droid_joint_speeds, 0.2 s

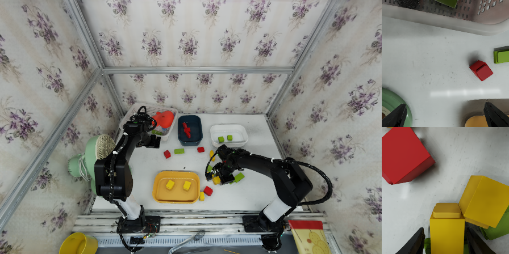R joints 32 98 55 -45 -14 -74, 214 -110 25, -8 24 -97, 95 31 -1, 48. L joints -3 99 83 -60 1 1, 369 287 141, 26 -1 -97, -5 -100 0, 89. Camera -123 64 889, 64 -1 -77, -1 -100 1

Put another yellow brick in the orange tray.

[0.01, -0.01, 0.00, 0.01, -0.01, 0.03, 0.50, 0.00, 0.00, 0.00, 0.00, 0.00, 0.00, 0.00]
